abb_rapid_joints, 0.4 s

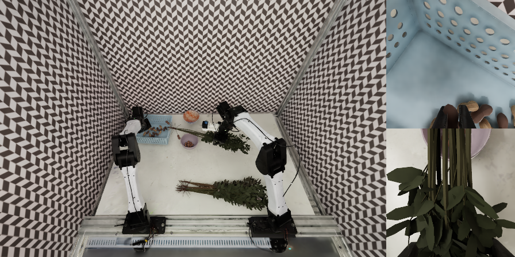R joints 25 127 122 -73 -17 -52, 412 -58 143, 6 35 -94, 98 -20 -2, 72. L joints 9 136 110 -29 -1 -19, 582 408 44, 54 11 -83, 44 -88 17, 12. Camera -115 55 888, 63 2 -78, 0 -100 -2
T_ROB_R: MoveAbsJ [25.0,126.5,122.3,-73.0,-17.0,-51.5], vmax, fine, tool0;
T_ROB_R: g_MoveTo 71.9;
T_ROB_L: MoveAbsJ [9.4,135.7,109.5,-29.4,-0.9,-19.4], vmax, fine, tool0;
T_ROB_L: g_MoveTo 12.3;

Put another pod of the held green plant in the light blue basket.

T_ROB_R: g_MoveTo 67.7;
T_ROB_L: MoveAbsJ [9.0,135.7,108.6,-27.8,-0.3,-20.5], vmax, fine, tool0;
T_ROB_L: g_MoveTo 27.0;
